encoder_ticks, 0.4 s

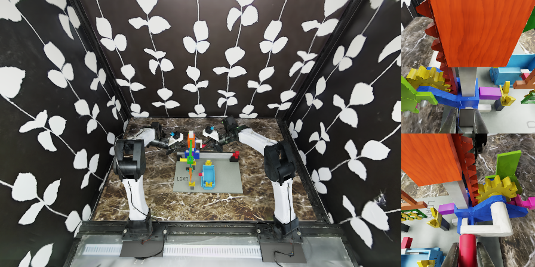R joints 26 125 97 -34 -54 -44, 393 31 135, -9 85 -52, 98 -1 -18, 16. L joints 0 119 85 -55 66 91, 384 151 130, 0 -91 -40, -100 0 -2, 14. Camera -124 59 883, 63 0 -77, 1 -100 1
2346,3468,3152,1656,1435,1542,16,2046,3406,3011,1417,2794,3081,14

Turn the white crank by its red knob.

2333,3494,3267,1589,1424,1529,13,2046,3406,3011,1417,2795,3081,12
